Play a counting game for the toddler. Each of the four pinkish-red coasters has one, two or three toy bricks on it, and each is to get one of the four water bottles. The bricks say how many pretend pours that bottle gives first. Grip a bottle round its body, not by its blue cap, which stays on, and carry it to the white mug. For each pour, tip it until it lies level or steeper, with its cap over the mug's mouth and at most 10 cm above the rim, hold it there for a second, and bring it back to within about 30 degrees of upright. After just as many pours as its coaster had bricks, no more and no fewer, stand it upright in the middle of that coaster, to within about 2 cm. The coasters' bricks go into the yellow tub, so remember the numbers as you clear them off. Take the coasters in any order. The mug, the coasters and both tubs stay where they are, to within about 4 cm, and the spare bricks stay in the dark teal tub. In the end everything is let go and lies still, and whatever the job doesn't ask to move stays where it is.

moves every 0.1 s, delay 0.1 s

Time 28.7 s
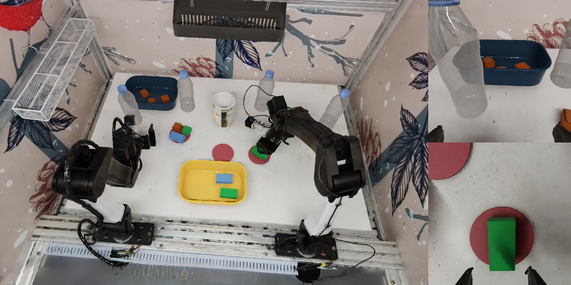C558 R557726379473595517557501582045 L435712393501523597600505498091

R500501502
hold
hold
hold
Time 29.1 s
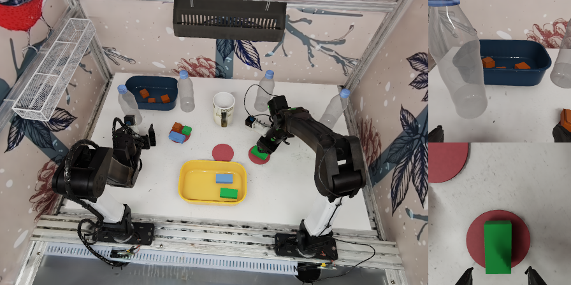C558 R557726379473594518556500583045 L435712393501523597600505498091

hold
R498510502501500500510
R497519504501500500510
R496524506502500500506
R497521506
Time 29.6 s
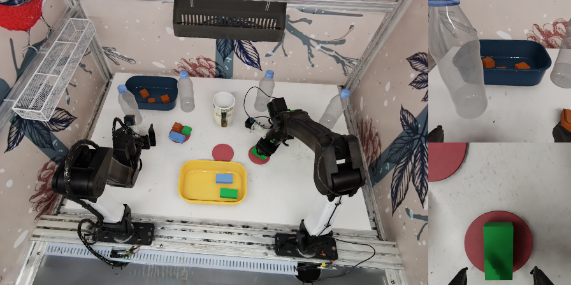C558 R557731379473595517556501583055 L435712393501523597600505498091

R497514506502500500500
R497510506
R497508505
R498509502
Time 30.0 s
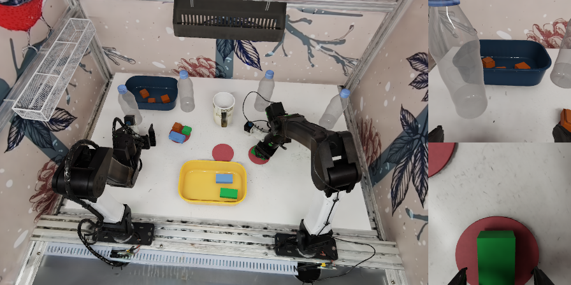C558 R557736380473594518556500583055 L435712393501523597600505498091

R498508501
R498509500
R498508501500500500500
R498505501
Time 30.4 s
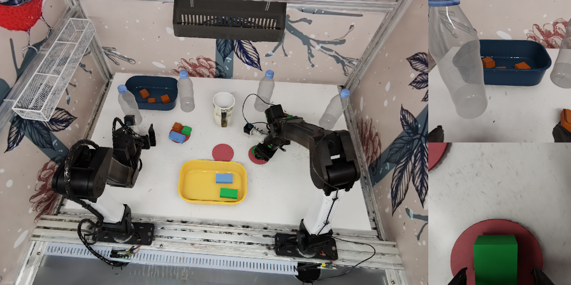C558 R557739380473594518556500583055 L435712393501523597600505498091

R498502501
R498500501
R498499501
R498499501
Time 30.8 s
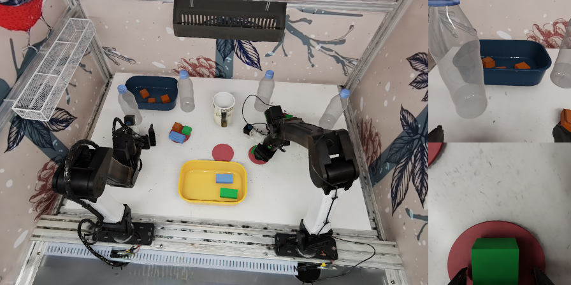C558 R557739380473594518556500583055 L435712393501523597600505498091

R498499500
R498499500
hold
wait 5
R500499501500501500460
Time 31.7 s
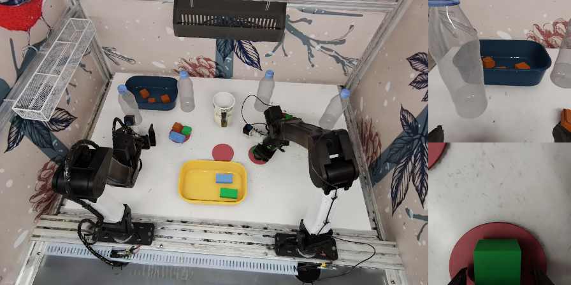C558 R557739380472594518556500583055 L435712393501523597600505498091

R500499501500501500460
R500499501500501500463
R500499501500501500470
R500499501500500500470
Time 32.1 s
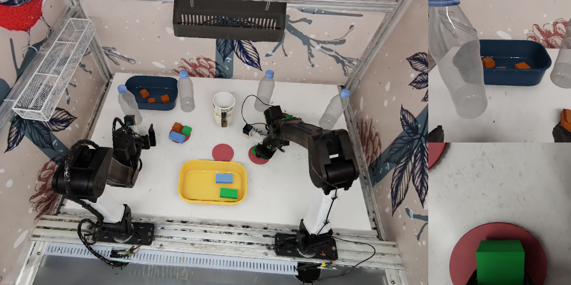C558 R557739380472594518556501583031 L435712393501523597600505498091

R500499501500500499470
hold
hold
R501483499
R502467497498500499490
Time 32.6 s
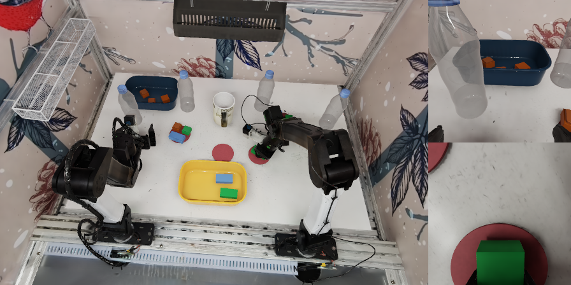C558 R556739380472595517556501583031 L435712393501523597600505498091

R494452489498498499490
R486441481499496499490
R472441470499492499490
R464448464499490499490
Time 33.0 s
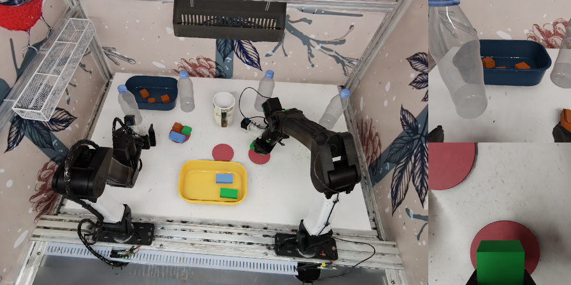C558 R550724378471594516552501585031 L435712393501523597600505498091

R464463464499490499490
R468474467499491499490
R472478473501492500490
R471480477503492500490
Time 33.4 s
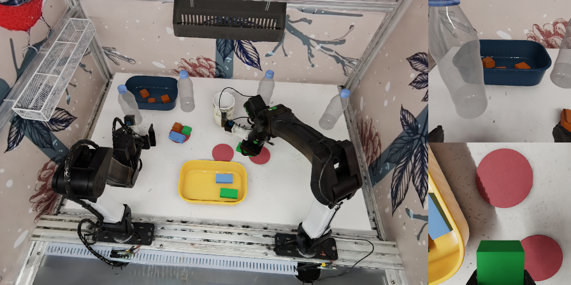C558 R536717368470595510540503592031 L435712393501523597600505498091

R469480478504492501490
R467482479504492502490
R479484487504495502490
R479489487504495502490
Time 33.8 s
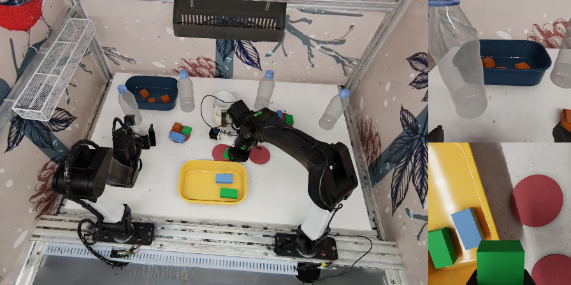C558 R524714362468594507529502596031 L435712393501523597600505498091

R476493485504494502490
R469494481504492502490
R475494487504494502490
R474499490504495502490
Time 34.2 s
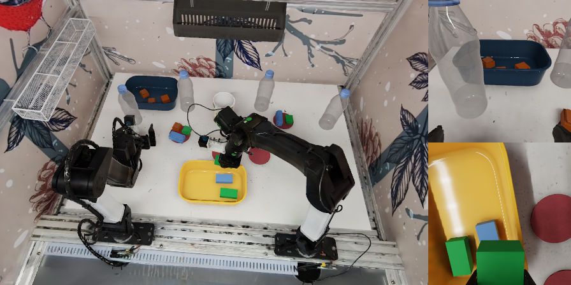C558 R515713355467594505520502598031 L435712393501523597600505498091

R472505490504495502490
R466510487503494502490
R473507490503495502490
R474511492503496502490
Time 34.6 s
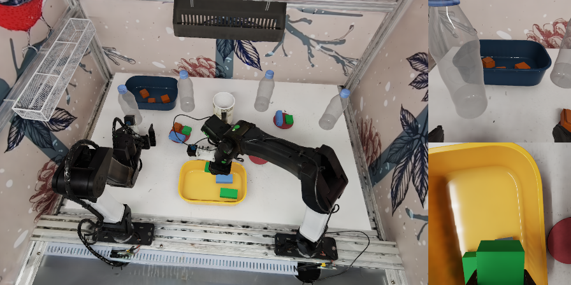C558 R506717349467594503512502599031 L435712393501523597600505498091

R474514492503496502490
R470521489503496501490
R476516491502496501490
R480520494502498501490
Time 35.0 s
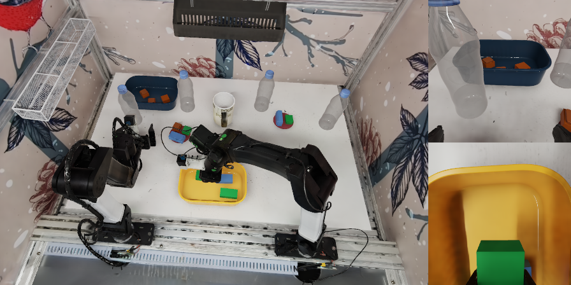C558 R498722344467595500506502600031 L435712393501523597600505498091

R483521498503499502490
R484525498503499502490
R487526495
R493525497501499500490
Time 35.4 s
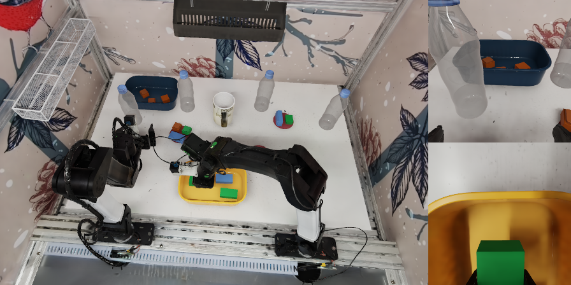C558 R493728343466594501504501600031 L435712393501523597600505498091

R498521500
R500519502
R502517502
R502516502
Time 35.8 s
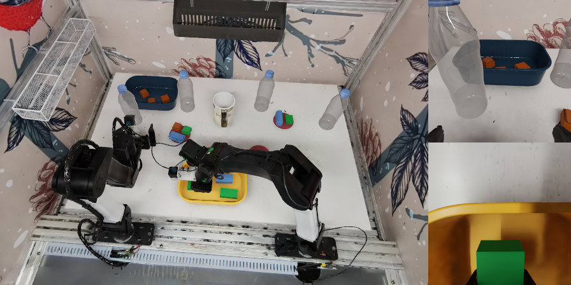C558 R492733342466594500504501600031 L435712393501523597600505498091

R502515501501500499490
R503515501
R503516501
R503513501
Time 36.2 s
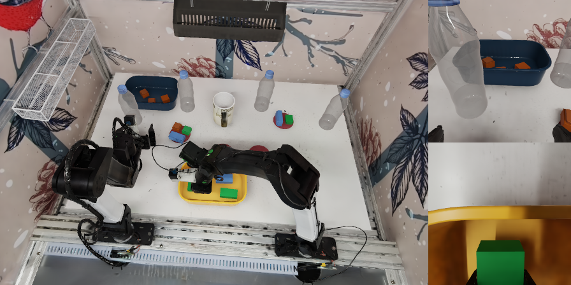C558 R492736342467594500504501600031 L435712393501523597600505498091

R503510501
R503508501
R503507501
R504507500
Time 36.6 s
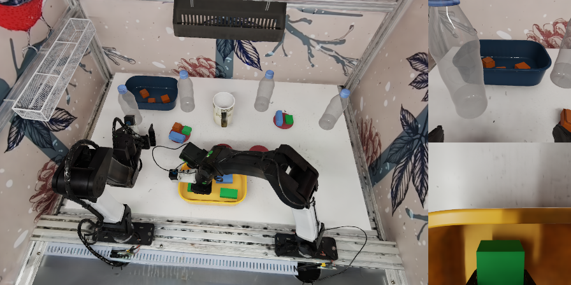C558 R492737342466594501504501600031 L435712393501523597600505498091

R503505500
R501503501
hold
hold
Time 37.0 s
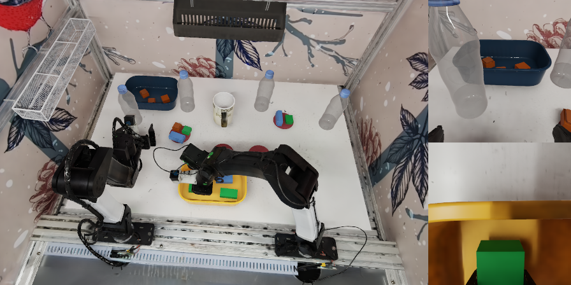C558 R493738342467594501504500600031 L435712393501523597600505498091

hold
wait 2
R501500499500500500515
R501500499500500500515
R501500500500500500513
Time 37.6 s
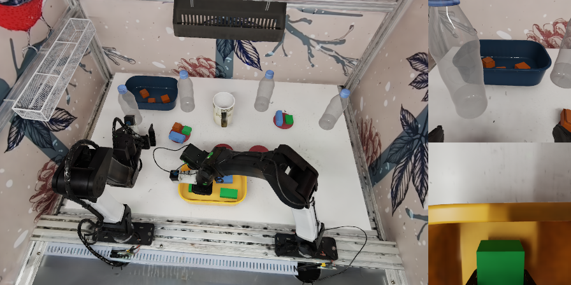C558 R493738342467594501504500600044 L435712393501523597600505498091

hold
hold
hold
R501484499499500499500
R503470498
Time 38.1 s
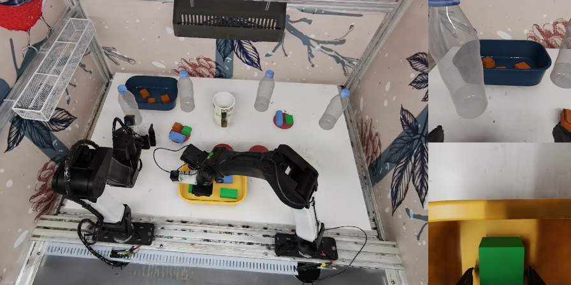C558 R493739342468595501504500600044 L435712393501523597600505498091

R509452503499503499500
R514436510501507500500
R523437518501513502500
R530447524501517502500
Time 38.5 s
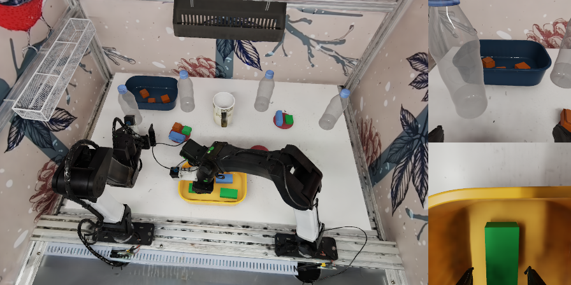C558 R495726343468595502507500600044 L435712393501523597600505498091

R533463524500518501500
R534472524500520500500
R534475524500521501500
R529476520500518502500
